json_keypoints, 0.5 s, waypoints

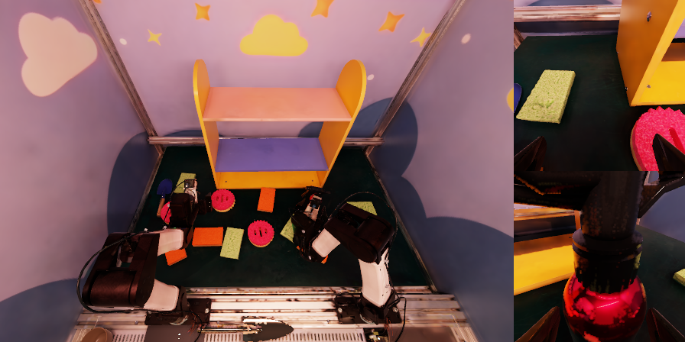R 365 -188 53, 88 -45 -14, -46 -89 1, 81. L 394 301 84, 90 0 -43, -1 -100 -2, 98. Camera -54 62 799, 63 -1 -78, -1 -100 1
{"right": {"points": [259.3, -133.6, 70.6, 388.0, -143.3, 53.0, 341.6, -233.2, 53.9]}, "left": {"points": [286.0, 301.9, 135.6, 393.3, 242.6, 82.5, 394.9, 360.3, 84.7]}}

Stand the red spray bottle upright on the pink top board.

{"right": {"points": [259.5, -133.9, 73.5, 387.8, -144.0, 55.4, 341.9, -232.9, 56.0]}, "left": {"points": [286.0, 301.9, 135.6, 393.3, 242.6, 82.6, 394.9, 360.3, 84.8]}}
